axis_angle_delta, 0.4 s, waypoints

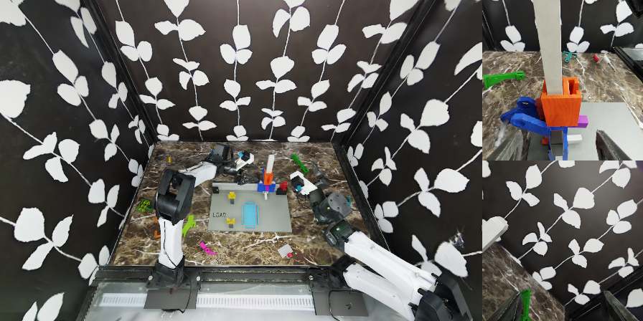R 311 -176 304, 98 20 10, 6 -67 74, 70. L 385 -5 166, -6 -96 -26, -100 5 7, 65. Camera -124 59 883, 63 0 -77, 1 -100 1

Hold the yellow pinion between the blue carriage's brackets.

right position: 0.0 0.0 0.0; rotation: 0.71 -0.70 0.06 0.1; gripper: 6.9
left position: 5.4 6.7 0.0; rotation: 0.31 0.76 0.57 26.2; gripper: 5.5
